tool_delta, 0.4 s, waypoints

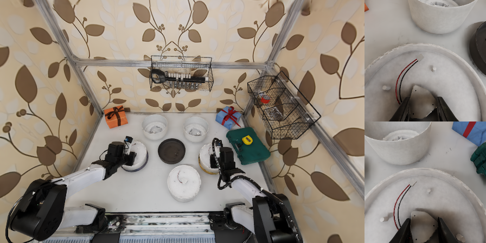R 207 783 434, -9 64 76, 99 0 12, 36. L -274 782 438, 17 71 69, 97 1 -24, 36. Camera 863, 2 75 66, 100 -2 0

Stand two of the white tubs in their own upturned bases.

R500500500500500500484 L497500501501507499485
